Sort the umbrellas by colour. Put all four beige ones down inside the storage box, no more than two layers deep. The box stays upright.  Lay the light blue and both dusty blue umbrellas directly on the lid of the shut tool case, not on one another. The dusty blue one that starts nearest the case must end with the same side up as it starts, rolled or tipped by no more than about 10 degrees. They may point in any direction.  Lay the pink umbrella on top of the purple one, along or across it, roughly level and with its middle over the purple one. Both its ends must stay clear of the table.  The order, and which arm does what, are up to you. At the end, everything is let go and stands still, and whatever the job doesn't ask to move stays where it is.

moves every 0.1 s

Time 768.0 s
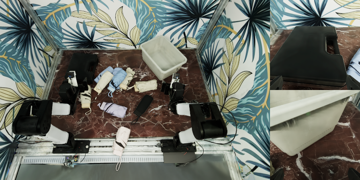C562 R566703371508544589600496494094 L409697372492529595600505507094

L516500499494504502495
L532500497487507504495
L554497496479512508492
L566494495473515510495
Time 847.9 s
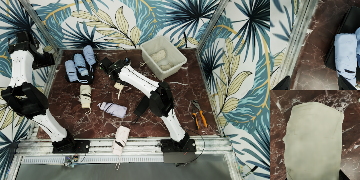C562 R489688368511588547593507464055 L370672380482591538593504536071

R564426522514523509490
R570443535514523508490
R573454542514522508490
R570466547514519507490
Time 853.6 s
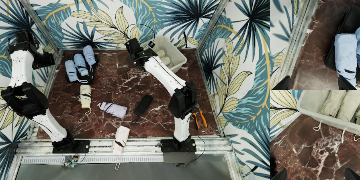C562 R508670386503575566583535456085 L370672380482591538593504536071

R443484450505481494500
R444484450505481494500
R444485450504481493500
R444486450504481493500
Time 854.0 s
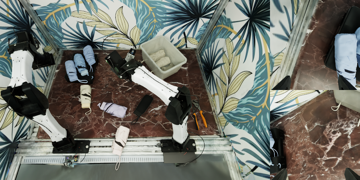C562 R486668370492573568592532477085 L370672380482591538593504536071

R443488452503481493500
R441496454503480492500
R441506455501480489500
R442518458501479488500
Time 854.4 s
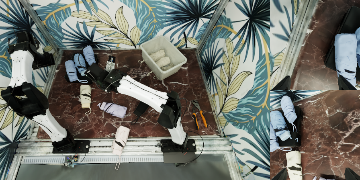C562 R463667355479571568596528500085 L370672380482591538593504536071

R442524461501478488500
R446538469502476488500
R447546476502476489500
R451553485502476491500
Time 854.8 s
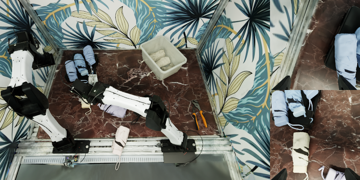C562 R445680345473573563596516522085 L370672380482591538593504536071

R453557490501476493500
R459552494501478496500
R465548495501480497500
R472538495500484498500
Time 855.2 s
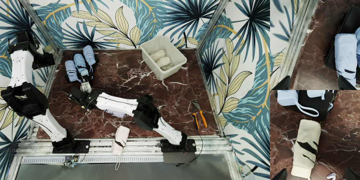C562 R434697344467575558592510539085 L370672380482591538593504536071

R476529495500486499500
R484516495500490500500
R489505495500493501500
R493499496500495501500
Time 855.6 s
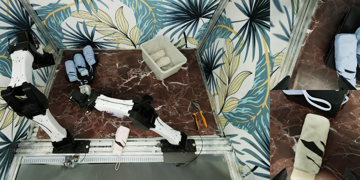C562 R431703344464575556589508545085 L370672380482591538593504536071

R495499495499496501500
R496499495499496501500
R496499495499496501500
R497500496499497500500
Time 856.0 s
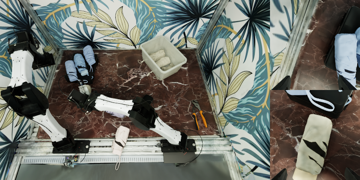C562 R430703344463575555588509547085 L370672380482591538593504536071

R499500496
R500500498
hold
hold
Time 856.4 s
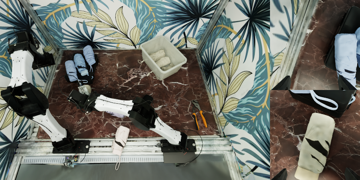C562 R429703343462575554587509549085 L370672380482591538593504536071

R502500500
R502500500
R502500500
R502500500
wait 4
R495505509
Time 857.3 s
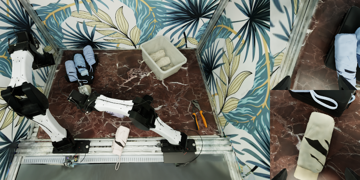C562 R429703343462575554587509549085 L370672380482591538593504536071

R489512516
R483523524
R481536528
R489543525
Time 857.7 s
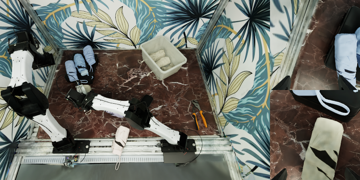C562 R423709347461574554587510549085 L370672380482591538593504536071

R494541520
R497530512
R493516509
R491505507501499504500
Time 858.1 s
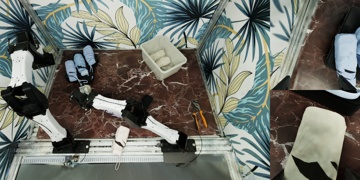C562 R425719351465577553587507548085 L370672380482591538593504536071

R491500507502499505500
R492499506502499504500
R494501506501499503500
R497503505
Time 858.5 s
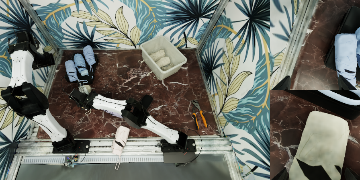C562 R423719351463576554587508549085 L370672380482591538593504536071

R497503504
R498503504
R499505502
R500505501
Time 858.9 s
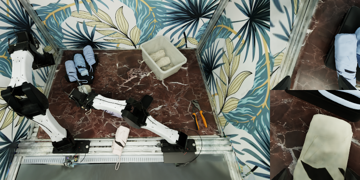C562 R422718352461575554586510550085 L370672380482591538593504536071

R500505500
R501504500
R501502500
hold
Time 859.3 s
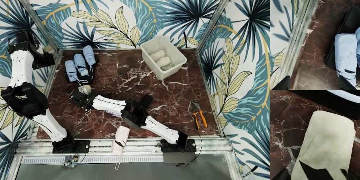C562 R422720351461575553586509550085 L370672380482591538593504536071

hold
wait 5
R500499500500500500460
R500499501500500500460
R500499500500500500460
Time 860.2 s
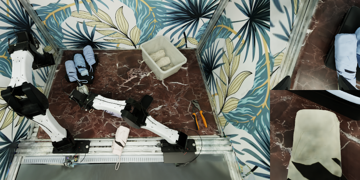C562 R421720351461575553586510550050 L370672380482591538593504536071

R501499500500501499460
R501499500500501500460
R501498500500501500460
R500499501500501500460
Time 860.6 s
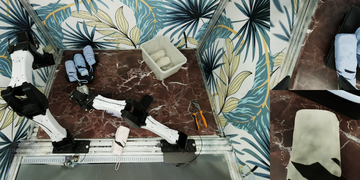C562 R422720351461575553586509550049 L370672380482591538593504536071

R503482499
R505466498
R512446497501503501490
R519427496502506502490
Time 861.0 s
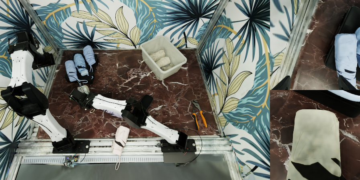C562 R424718350465578552587506549049 L370672380482591538593504536071

R534408496503512505490
R544394498506518508490
R552388498507523510490
R553390498508525511490
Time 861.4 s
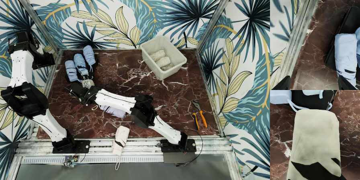C562 R437695349472577557593507536049 L370672380482591538593504536071

R561404501508527509490
R569419503507528506490
R577435513506529505490
R583443523506530504490
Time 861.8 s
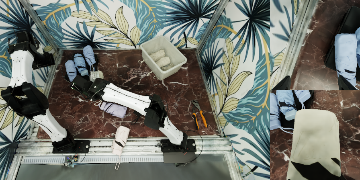C562 R454675349483574565598511513049 L370672380482591538593504536071

R588454536507530505490
R590461545508530505490
R588469548508528505490
R581472548509526506490
